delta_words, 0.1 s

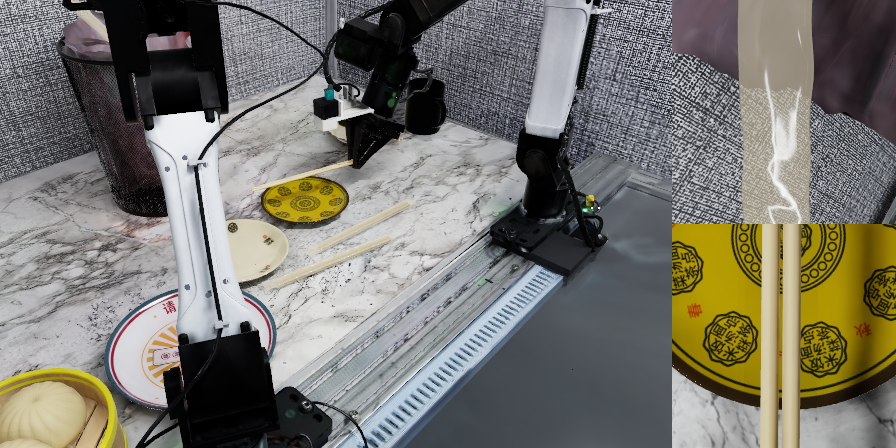R 35 454 857, -36 91 -22, -51 1 86, 9. L -360 179 809, -80 48 35, -7 52 -85, 14. Camera 516, 0 57 82, 100 0 0

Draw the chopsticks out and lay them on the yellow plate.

R right 0 close 9 L left 1 down 26 away 29 tipnear 3 ccw 4 tipleft 7 close 6
